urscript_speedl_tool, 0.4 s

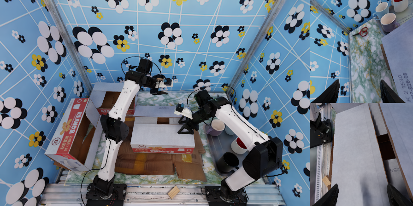R 141 658 390, -69 72 -7, 19 27 94, 74. L 73 574 597, 81 54 21, -14 52 -84, 62. Camera 886, 1 76 64, 100 -1 0

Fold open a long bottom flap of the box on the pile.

speedl(in_tool([0.002, 0.000, 0.000, 0.00, 0.01, 0.00]), a=5) # right
rq_move(47) # right
speedl(in_tool([0.020, -0.004, -0.123, 0.26, -0.36, 0.25]), a=5) # left
rq_move(87) # left
